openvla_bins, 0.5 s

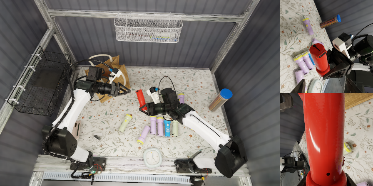R 22 89 834, -81 9 57, 57 -4 82, 45. L -73 -6 795, 93 15 35, 37 -11 -92, 58. Camera 968, 0 -53 -85

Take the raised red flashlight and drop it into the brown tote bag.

128 129 125 130 125 127 0 130 132 131 126 130 129 165
